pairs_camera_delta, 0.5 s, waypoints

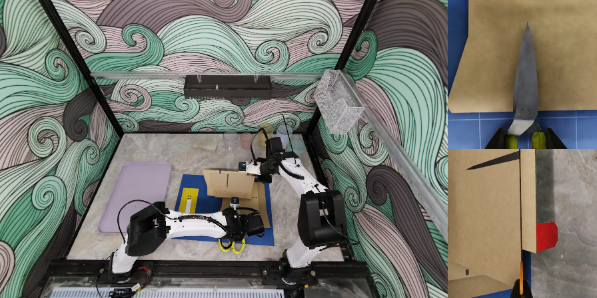R 134 113 894, -39 31 87, 6 -93 37, 2. L 38 321 830, 3 27 96, 100 7 -5, 34. Camera 887, 0 -65 -76

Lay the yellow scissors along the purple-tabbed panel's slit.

R: position x=+0 y=+0 z=+0 grip=-2 | L: position x=+3 y=+0 z=+10 rotation rx=+2.9 ry=-1.0 rz=-0.5 grip=-14
